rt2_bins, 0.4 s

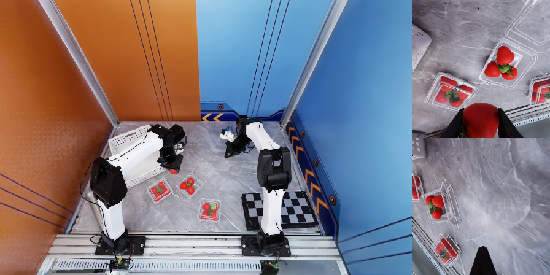R 388 -162 129, -8 49 -87, 48 -74 -47, 0. L 297 98 146, -8 -7 -99, -31 -95 9, 38. Camera -132 -66 892, 65 1 -76, 1 -100 -1

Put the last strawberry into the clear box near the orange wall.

0 128 128 128 128 128 128 255 117 92 123 124 124 154 161
